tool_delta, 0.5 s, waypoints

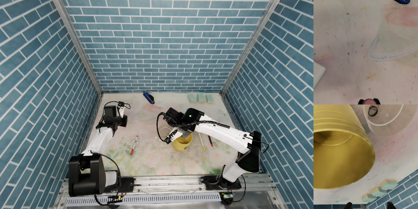R 150 666 374, 10 89 44, -67 -26 70, 33. L -208 723 485, 16 68 72, 98 0 -22, 10. Camera 876, 1 77 64, 100 -1 0

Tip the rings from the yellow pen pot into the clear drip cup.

R451473454525572575501 L500500500500500500490
